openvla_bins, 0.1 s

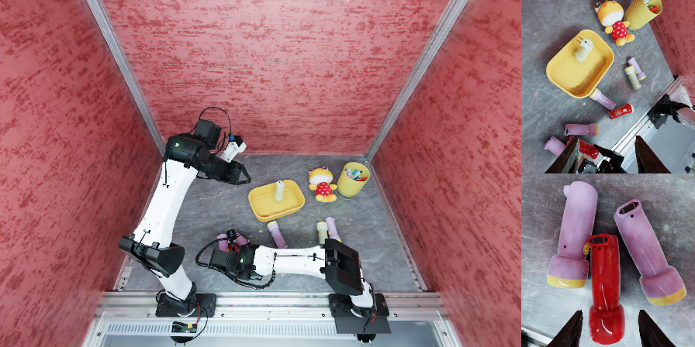R -79 324 803, -15 27 95, 92 -31 24, 47. L -60 17 696, 60 32 74, 75 12 -66, 46. Camera 901, 2 -63 -78

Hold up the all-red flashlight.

127 131 134 128 126 127 133 128 128 128 128 128 128 134
